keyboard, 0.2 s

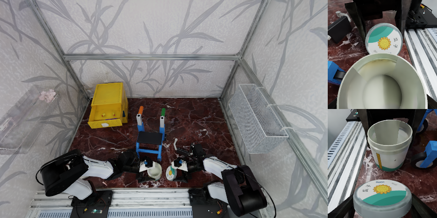R 66 856 238, -84 53 -11, -8 7 99, 79. L -53 852 243, 86 50 -1, -1 0 -100, 82. Camera 903, 1 77 64, 100 -1 0

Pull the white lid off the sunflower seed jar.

R> d6 f13 s4 x6 L> d1 r2 w1 z10
